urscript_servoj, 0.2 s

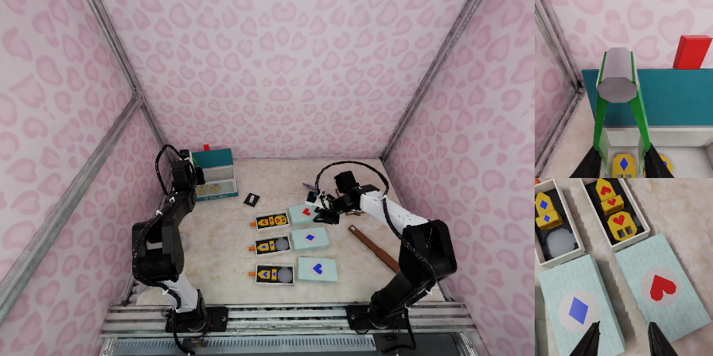R joints 14 97 69 -44 -30 -56, 338 -135 107, 15 55 -82, 96 -26 0, 40. L joints 7 99 64 13 -1 0, 519 375 191, 91 15 -39, 16 -99 0, 36. Camera -112 66 893, 64 0 -77, -1 -100 0
servoj([0.2446, 1.6881, 1.2076, -0.7612, -0.5167, -0.9766]) # right
rq_move(143) # right
servoj([0.1259, 1.7320, 1.1218, 0.2192, -0.0253, -0.0057]) # left
rq_move(155) # left

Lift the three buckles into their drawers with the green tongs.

rq_move(145) # right
servoj([0.1274, 1.7387, 1.1122, 0.2327, -0.0206, -0.0050]) # left
rq_move(154) # left
